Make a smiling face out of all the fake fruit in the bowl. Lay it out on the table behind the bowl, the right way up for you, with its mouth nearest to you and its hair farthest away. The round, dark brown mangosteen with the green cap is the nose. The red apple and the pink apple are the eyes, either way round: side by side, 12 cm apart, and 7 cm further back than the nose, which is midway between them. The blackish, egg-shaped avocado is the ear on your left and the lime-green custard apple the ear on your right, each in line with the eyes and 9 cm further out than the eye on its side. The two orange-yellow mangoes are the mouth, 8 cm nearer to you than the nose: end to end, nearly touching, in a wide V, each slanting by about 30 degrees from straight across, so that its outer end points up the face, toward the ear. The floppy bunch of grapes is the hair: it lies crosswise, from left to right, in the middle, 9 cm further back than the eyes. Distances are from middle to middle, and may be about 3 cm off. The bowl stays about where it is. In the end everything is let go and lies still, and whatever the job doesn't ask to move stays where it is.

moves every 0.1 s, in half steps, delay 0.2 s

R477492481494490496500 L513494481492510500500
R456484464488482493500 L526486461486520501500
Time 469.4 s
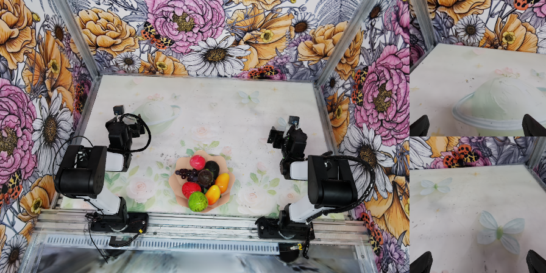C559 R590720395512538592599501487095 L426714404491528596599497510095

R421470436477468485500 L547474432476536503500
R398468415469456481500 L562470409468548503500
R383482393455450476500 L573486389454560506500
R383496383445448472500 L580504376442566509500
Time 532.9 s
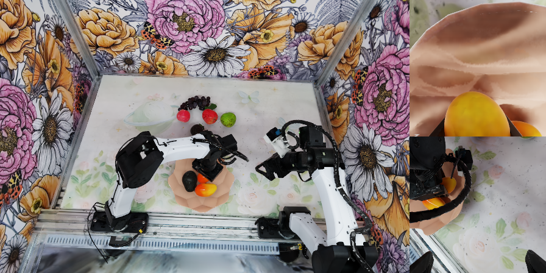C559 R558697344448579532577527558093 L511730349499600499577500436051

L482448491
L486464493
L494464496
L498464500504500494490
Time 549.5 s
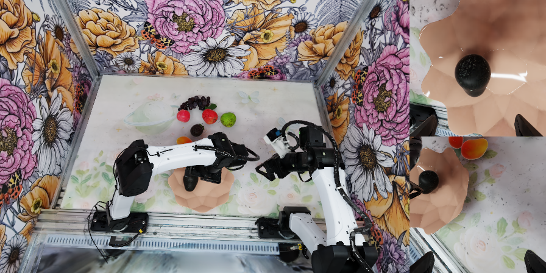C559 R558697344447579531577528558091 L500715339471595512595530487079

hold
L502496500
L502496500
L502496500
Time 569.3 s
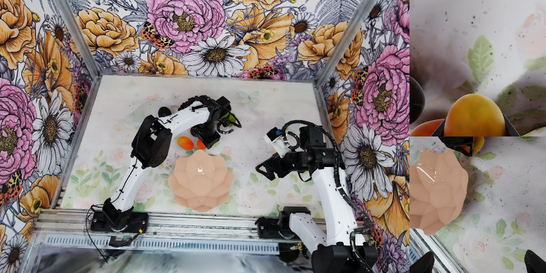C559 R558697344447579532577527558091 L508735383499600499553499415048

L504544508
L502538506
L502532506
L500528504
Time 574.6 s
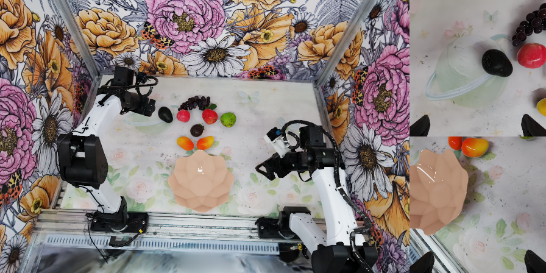C559 R558697344447579532577527558091 L444703410518585549594500466093

hold
hold
hold
hold
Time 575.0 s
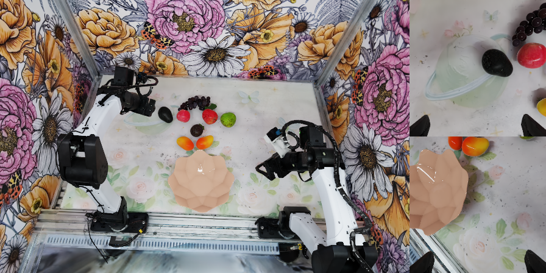C559 R558697344447579532577527558091 L444703410518586549594500466093

hold
hold
hold
hold
hold
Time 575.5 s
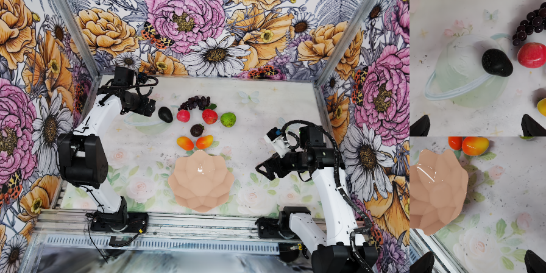C559 R558697344447579532577527558091 L444703410518586548594500466093

hold
hold
hold
hold
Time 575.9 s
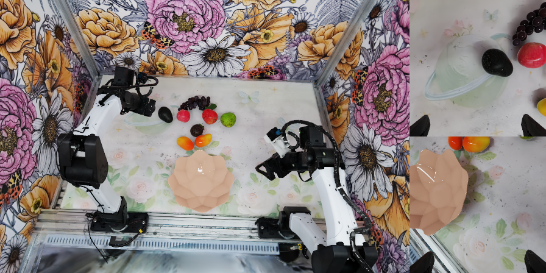C559 R558697344447579532577527558091 L444703410518586548594500466093

L528506491494508504500
L555514483488516509500
L597522472481526517493
L625524464477532521493
L638524460473536525490
L638528454471536527494
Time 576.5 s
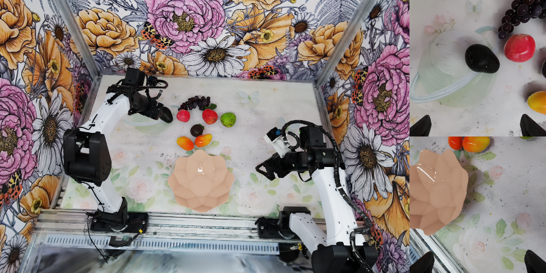C559 R558697344447579532577527558091 L462708406520591537587501451086

L634532450469536529491
L632536444467534532494
L626534442465534534492
L620534443465532534495
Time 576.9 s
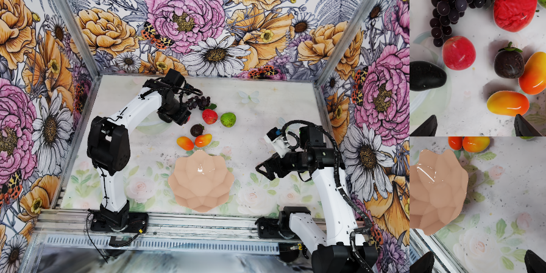C559 R558697344447579532577527558091 L490713400516597519573502431075

L592528444471528531494
L566524445473522527500
L528514451481514523500
L508506462487510519500
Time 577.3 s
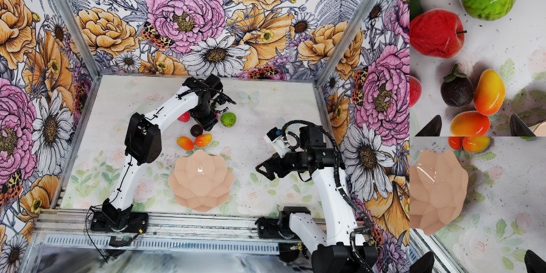C559 R558697344447579532577527558091 L512719395509599507559500419068

L487502471491504514500
L483498483495502512500
L481500489496500510500
L482500493496500508500
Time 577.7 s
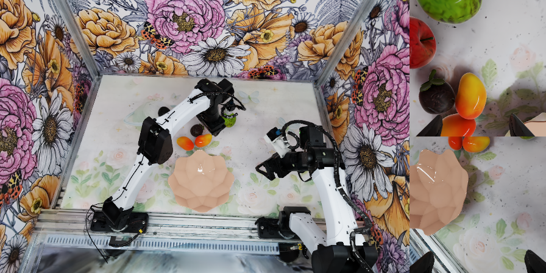C559 R558697344447579532577527558091 L513720392506600503557499418068

L484500493496500508500
L484500493496500508500
L488500495498502508500
L492500496
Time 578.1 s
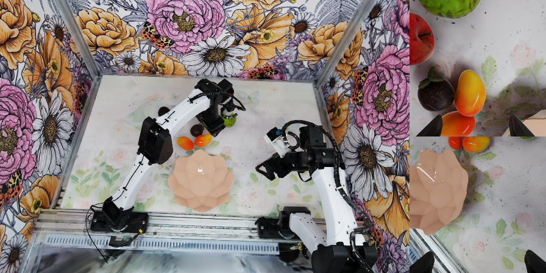C559 R558697344447579532577527558091 L512719391505600502557499418068

L494502498
hold
hold
hold
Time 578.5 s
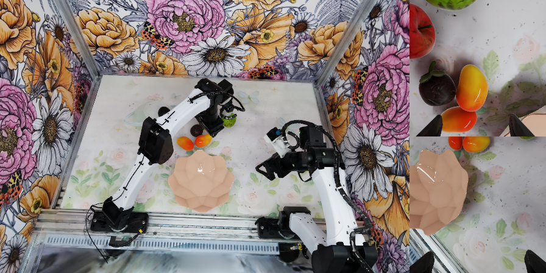C559 R558697344447579532577527558091 L511719391502600502557500418068

hold
L506524504500494498500
L512546505500488498500
L516564507500484498500
L521568511502480498500
L523554513504482496500
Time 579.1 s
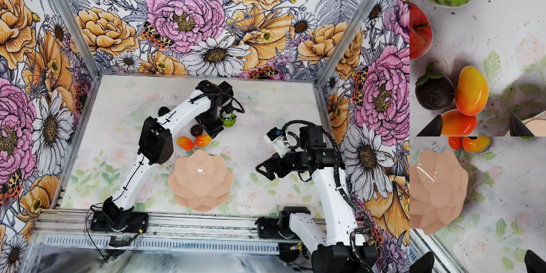C559 R558697344447579532577527558091 L511725391500600500560500420068

L521542511504486496500
L516526507504490496500
L512514503502494496500
L508510502
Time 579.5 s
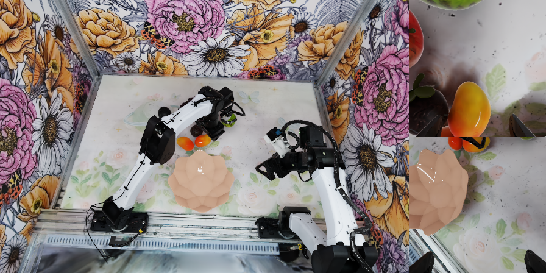C559 R558697344447579532577527558091 L513731392501600501564500423068

L506508498
L506508498
L506508498
L506508498
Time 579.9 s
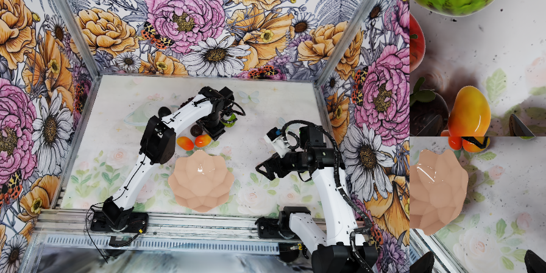C559 R558697344447579532577527558091 L513731393502600502564500423068

L504506496
L504504496
L502502498
hold
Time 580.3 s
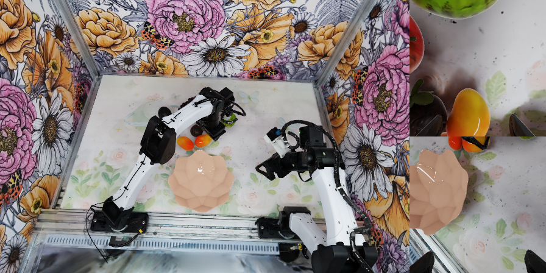C559 R558697344447579532577527558091 L513732393502600502565500424068

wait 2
L500504500
L502510498
L502514498
L502516498
L502514500
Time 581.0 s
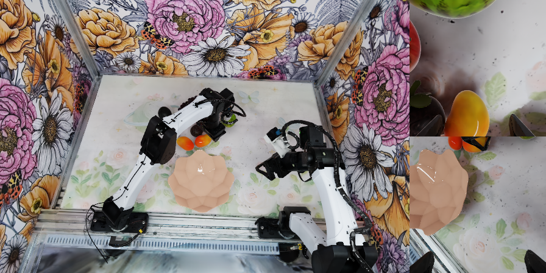C559 R558697344447579532577527558091 L513734392501600502565500424068

L504514502
L504514502
L504512502
L502512500
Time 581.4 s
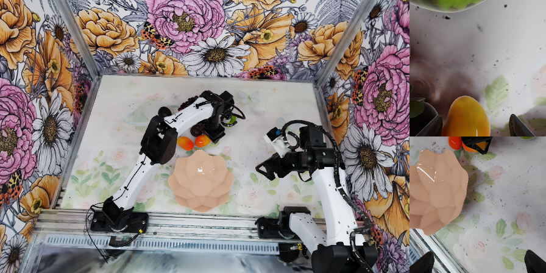C559 R558697344447579532577527558091 L513736392501600502565500424068

L502512500
L504512502
L502508502
L502510500
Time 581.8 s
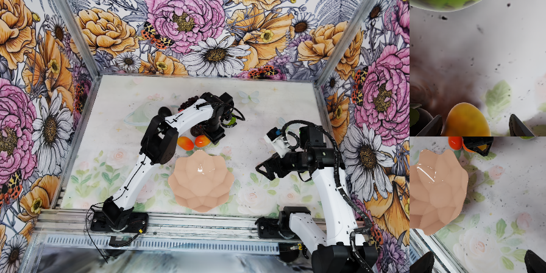C559 R558697344447579532577527558091 L513739392502600502565500424068

L502510500
L502508500
L502504500
hold
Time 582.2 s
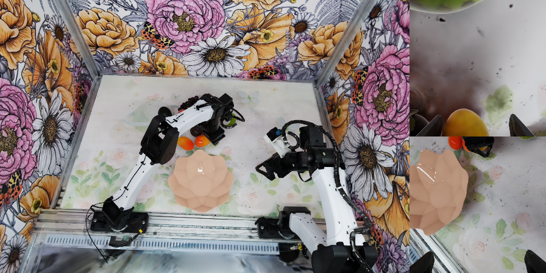C559 R558697344447579532577527558091 L513740392502600502565500424068

hold
L498500502500500500494
L496500504500500500494
L492500508500500500489
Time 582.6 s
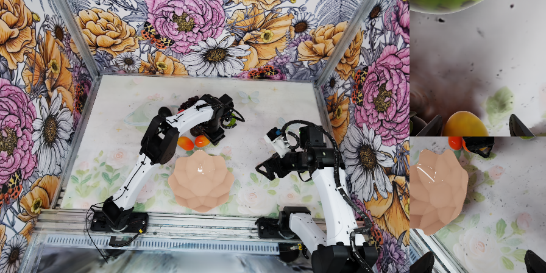C559 R558697344447579532577527558091 L514740392502600502565500424066

L490500510500500500492
L492500508500500500478
L494500506500500500482
L494498506502500500491
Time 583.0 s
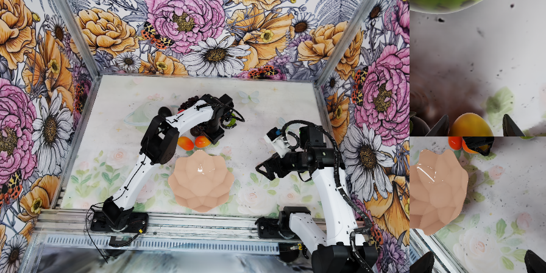C559 R558697344447579532577527558091 L513741392502600502565500424047

L494498506
L494498506
L494498504
L494498504500500500507
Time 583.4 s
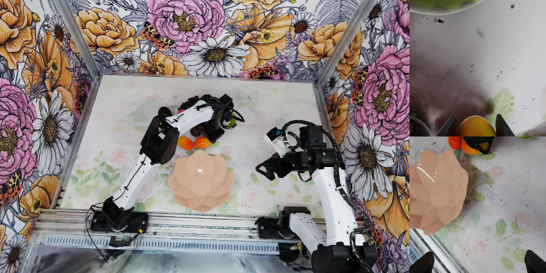C559 R558697344447579532577527558091 L514741392502600502565500424041

L496496504
L496490498
L498482494
L503482482
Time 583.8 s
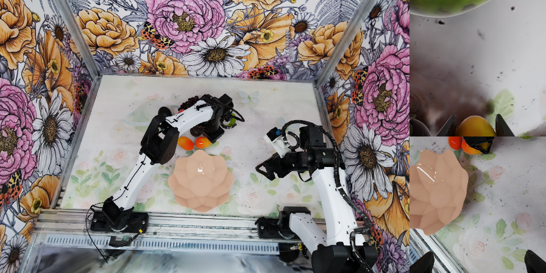C559 R558697344447579532577527558091 L514741393503600502565500424041

L509480472
L512482461
L514484453
L516490455
L518496463
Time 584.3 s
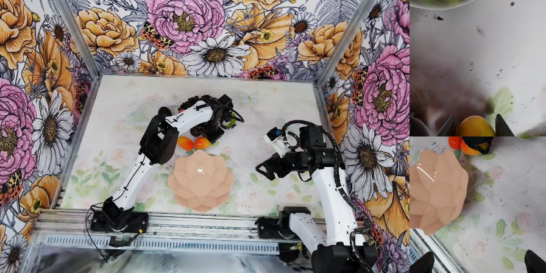C559 R558697344447579532577527558091 L513741391502600502565500424040

L515494475
L513492481
L511492479
L511492479
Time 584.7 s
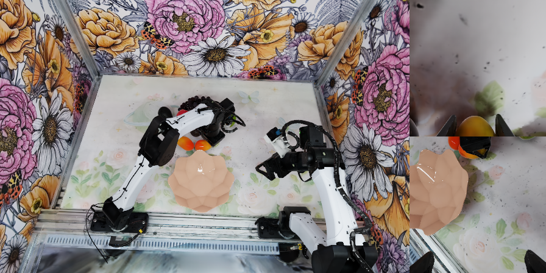C559 R558697344447579532577527558091 L514741389501600503565502424040

L511492479
L511492479
L511492479
L507492486
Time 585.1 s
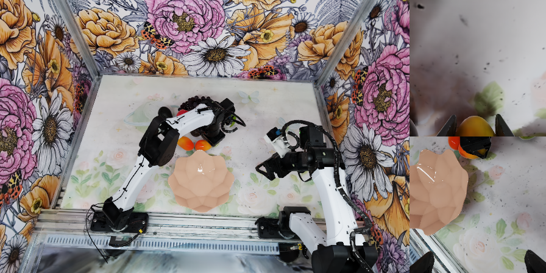C559 R558697344447579532577527558091 L514741388501600503566502424040

L504492492
L500492498
L498492502
L498492502
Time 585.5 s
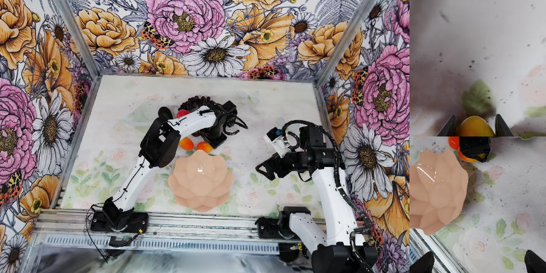C559 R558697344447579532577527558091 L516742386501600502565501424040

L498492504
L498492506
L498492508
L500492508
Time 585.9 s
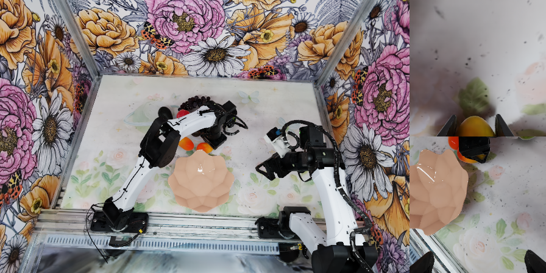C559 R558697344447579532577527558091 L515742385501600501565500424040

L500492508
L500492508
L502494506
L502494504
L502496504
L502498504
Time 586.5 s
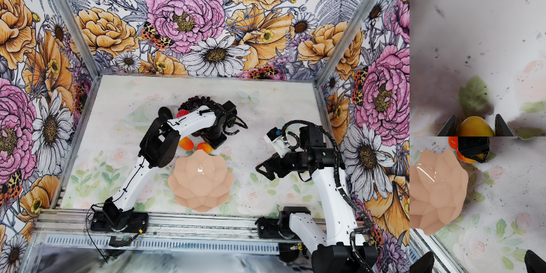C559 R558697344447579532577527558091 L516741385502600501565500424040

L502498504
L502498504
L502498504
L502498504502500500514
L502498504502500500507
L502498504
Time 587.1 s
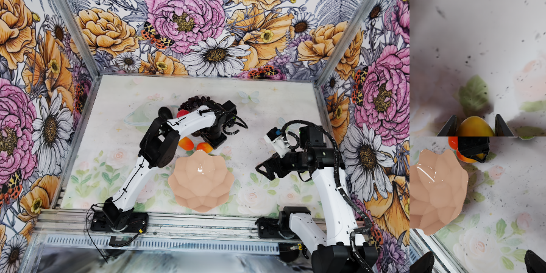C559 R558697344447579532577527558091 L516741385502600501565500424045

hold
hold
hold
hold
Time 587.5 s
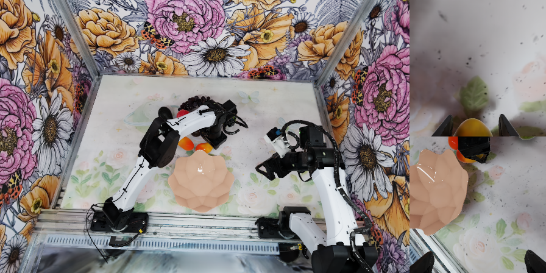C559 R558697344447579532577527558091 L516740386502600502565500424047

L500502500500500500508
L500502500500500500508
L500502500500500500505
hold
hold
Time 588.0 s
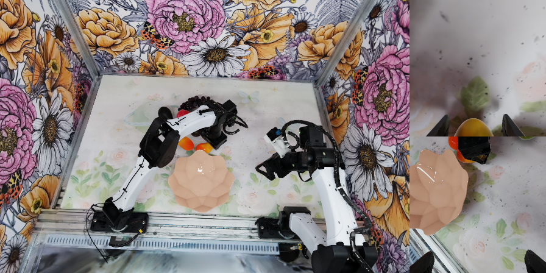C559 R558697344447579532577527558091 L516740386502600502565500424055

hold
L500502500500500500507
L500502500500500500507
hold
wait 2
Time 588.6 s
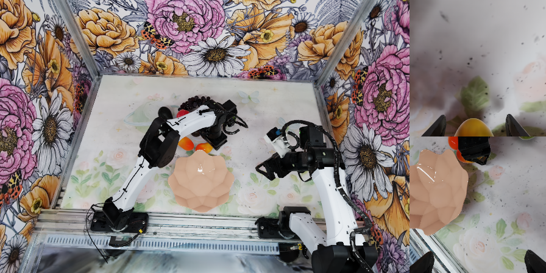C559 R558697344447579532577527558091 L516740386502600502565500424061

hold
L500474500
L500444500
L498406500
L494382496
L456382496496498504500
L420394496494496508500
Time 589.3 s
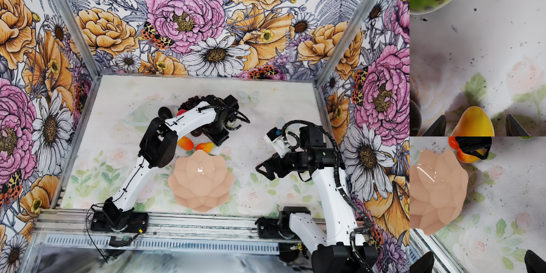C559 R558697344447579532577527558091 L518728388505600505565501424061

L366430504494490510509
L337446521500486506509
L321460530504484504510
L334464544512486499506
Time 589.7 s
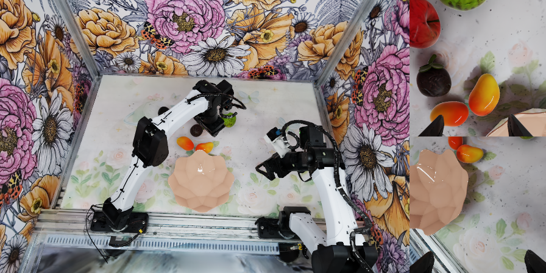C559 R558697344447579532577527558091 L503714389503600505569501428070

L348472549514488497509
L352476549514490497506
L356478547514492497508
L358478544512492497506
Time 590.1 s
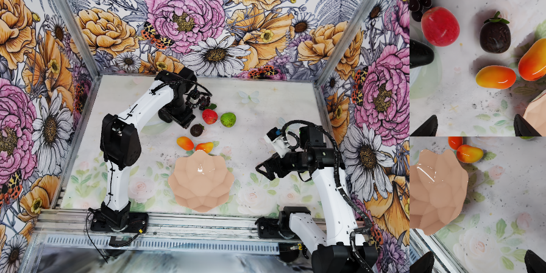C559 R558697344447579532577527558091 L475707396503599511577504437080

L381482535510496498506
L403486530508498498500
L439496517
L462500510502504498500
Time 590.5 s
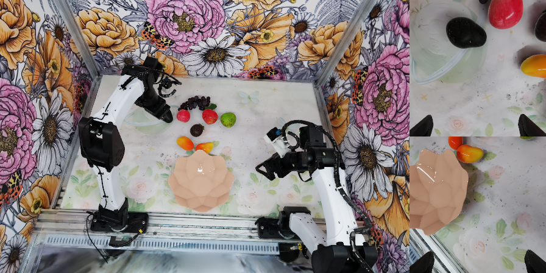C559 R558697344447579532577527558091 L451701403502598518582508444088

L486504505
L496504502
L502504502
L502504500
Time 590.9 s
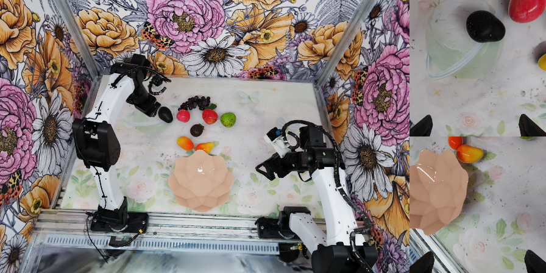C559 R558697344447579532577527558091 L447701404502598519582509443088

L502504500
L502504500
L502504500
L500504500
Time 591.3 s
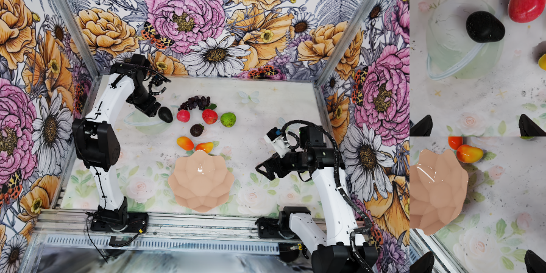C559 R558697344447579532577527558091 L447701404502598519581509442088

hold
hold
hold
hold
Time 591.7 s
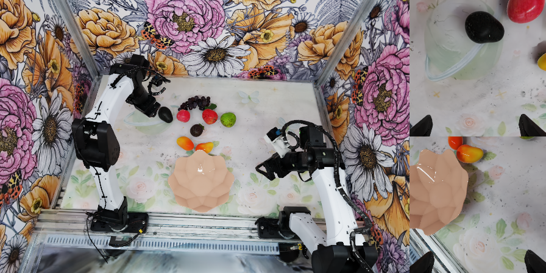C559 R558697344447579532577527558091 L447702404503598519581508442088

hold
hold
hold
hold
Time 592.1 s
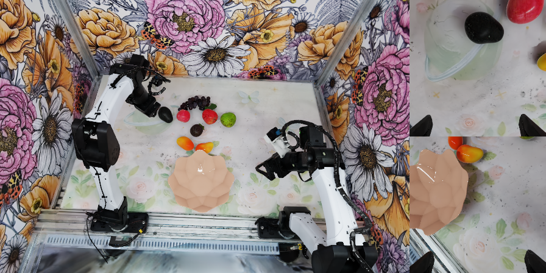C559 R558697344447579532577527558091 L447702404504598519581508442088

hold
hold
hold
hold
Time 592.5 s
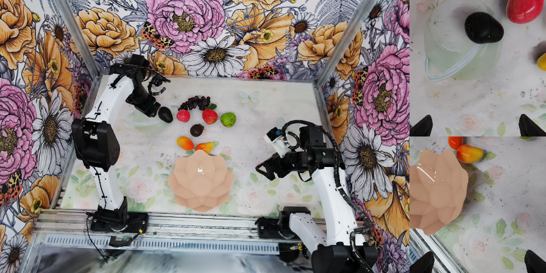C559 R558697344447579532577527558091 L447702404504598519581508442088

hold
hold
